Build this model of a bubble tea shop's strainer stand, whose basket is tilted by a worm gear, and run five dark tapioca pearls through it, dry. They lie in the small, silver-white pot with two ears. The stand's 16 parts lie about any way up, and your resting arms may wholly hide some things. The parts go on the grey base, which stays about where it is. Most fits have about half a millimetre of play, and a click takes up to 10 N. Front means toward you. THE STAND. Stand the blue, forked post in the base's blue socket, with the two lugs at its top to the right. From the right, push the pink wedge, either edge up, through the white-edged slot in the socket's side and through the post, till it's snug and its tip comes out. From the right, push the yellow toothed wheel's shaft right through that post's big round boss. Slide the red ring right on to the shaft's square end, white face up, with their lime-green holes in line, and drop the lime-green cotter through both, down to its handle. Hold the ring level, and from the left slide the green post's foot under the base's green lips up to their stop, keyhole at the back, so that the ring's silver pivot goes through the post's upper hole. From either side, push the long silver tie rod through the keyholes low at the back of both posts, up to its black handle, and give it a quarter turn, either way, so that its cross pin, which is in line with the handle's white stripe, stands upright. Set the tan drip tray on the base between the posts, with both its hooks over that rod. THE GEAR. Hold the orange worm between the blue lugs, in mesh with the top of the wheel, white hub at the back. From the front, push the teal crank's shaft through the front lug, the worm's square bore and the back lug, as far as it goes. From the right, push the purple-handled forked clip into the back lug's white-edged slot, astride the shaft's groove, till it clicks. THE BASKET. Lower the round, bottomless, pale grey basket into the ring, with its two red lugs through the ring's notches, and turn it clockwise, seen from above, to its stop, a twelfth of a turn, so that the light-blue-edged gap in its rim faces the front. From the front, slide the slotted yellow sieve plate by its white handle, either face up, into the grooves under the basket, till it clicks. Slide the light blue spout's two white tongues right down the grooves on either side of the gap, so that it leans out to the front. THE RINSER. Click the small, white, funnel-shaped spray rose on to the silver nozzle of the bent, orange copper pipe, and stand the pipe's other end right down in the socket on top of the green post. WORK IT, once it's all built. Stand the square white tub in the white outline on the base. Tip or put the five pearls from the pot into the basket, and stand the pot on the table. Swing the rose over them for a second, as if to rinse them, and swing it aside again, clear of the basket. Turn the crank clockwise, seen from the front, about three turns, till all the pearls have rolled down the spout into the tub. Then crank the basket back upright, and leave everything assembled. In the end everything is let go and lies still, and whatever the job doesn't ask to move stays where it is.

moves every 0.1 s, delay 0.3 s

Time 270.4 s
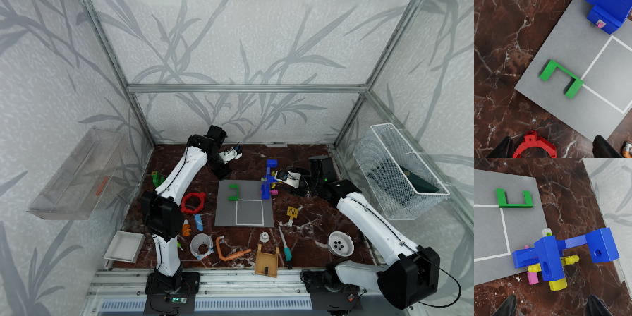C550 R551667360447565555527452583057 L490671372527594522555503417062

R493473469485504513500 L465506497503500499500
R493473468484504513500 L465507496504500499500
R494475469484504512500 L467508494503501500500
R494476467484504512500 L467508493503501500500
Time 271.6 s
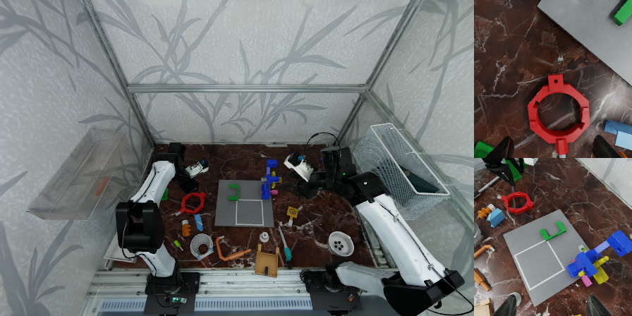C550 R547644344435563542553497585057 L453688366520596520561503421062

R492491482483503508500 L475514480502500499500
R491493485483502508500 L477516479502499499500
R491494488485502507500 L481514481
R488497494485502507500 L485516483501499499500
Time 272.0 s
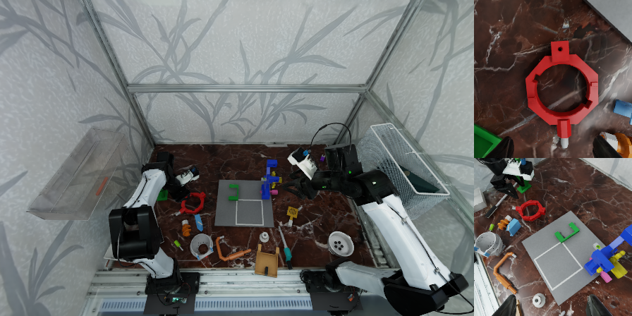C550 R546638339432562538557513581057 L443694359519596519563503423062

R486499499485502506500 L488517485501499499500
R488500500488501505500 L494513489
R487504503487501505500 L498510494502499499500
R486505504487501505500 L501506501
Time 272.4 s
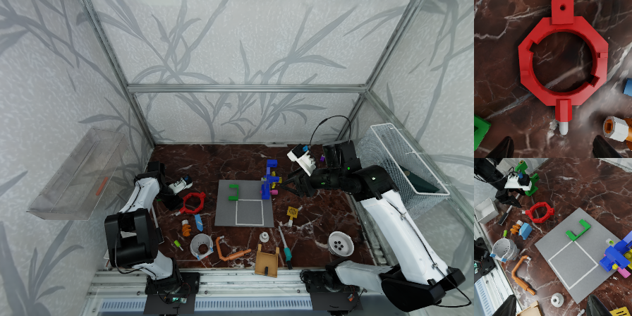C550 R543636338429563532560529574057 L435702352518597518566502425062

R484504505487501505500 L501506501502499499500
R486503503489500504500 L502505500
R489502501492500504500 L503506499
R491500500494499503500 L504508496
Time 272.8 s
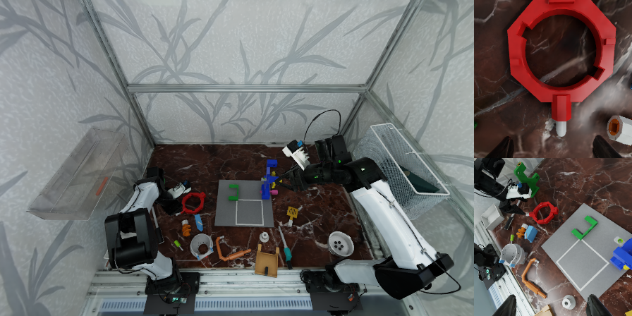C550 R540638342429564527562540567057 L434706350518597518567502426062

R492500500495499503500 L505509495498499498500
R492500501496498502500 L505509495498499498500
R492502500496498502500 L505509496498499498500
R492501500496498502500 L505510494497499498500
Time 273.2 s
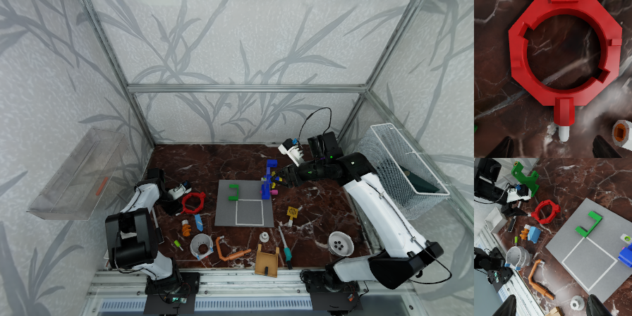C550 R537640344428566524563546562057 L434708350517597519567503426062

R493500499497498502500 L505510494497500498500
R494498497498498502500 L505508495497500498500
R495497495499497502500 L504506495497499498500
R496496494499497502500 L504505495497499498500
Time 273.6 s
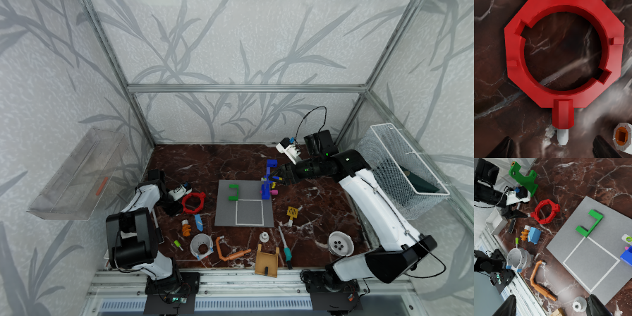C550 R536642347429566522564549559057 L434709350517597520567503426062

R496496494500497502500 L504504495497499498500
R496497494500497502500 L504504495497499498500
R496498494499497501500 L503504496498500498500
R497498494499497501500 L503503496
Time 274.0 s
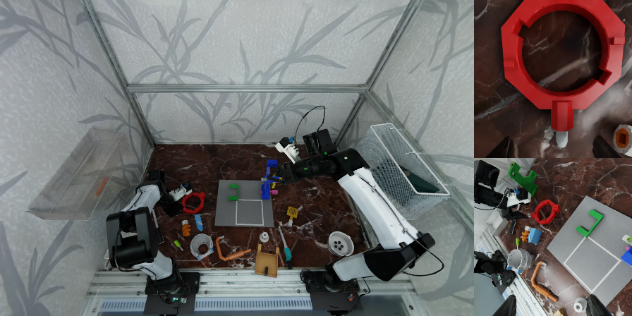C550 R536642347429567522564550558057 L434710350517597519567502426062

R498499496 L502502498
R499500497 L502500499
hold
hold
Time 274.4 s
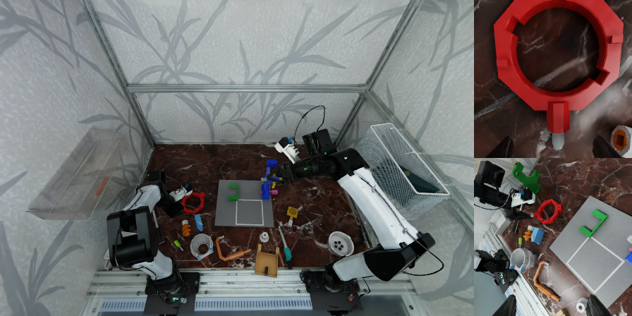C550 R535641346427566520563551559057 L434711349518597517567501426062

hold
hold
hold
L499506502500499502500
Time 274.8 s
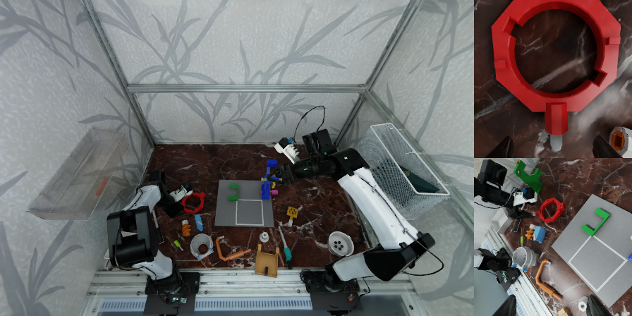C550 R534641346427566519562552559057 L435711349519597517567500426062

L500511503501498503500
L500511502500498503500
L499511504501499502500
L497509507502499502500
